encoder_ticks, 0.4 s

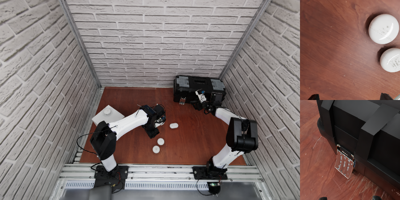R joints -8 98 61 0 -36 -24, 468 -275 138, 71 48 -52, 55 -83 -2, 43. L joints -46 97 80 -70 1 9, 214 67 117, 1 -6 -100, -84 -55 3, 61. Camera -121 81 877, 63 -1 -78, 0 -100 2
1957,3168,2741,2045,1638,1780,43,1519,3156,2959,1256,2064,2156,61

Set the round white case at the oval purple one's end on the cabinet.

1957,3168,2741,2045,1638,1780,44,1382,3117,2880,1326,2038,1994,60
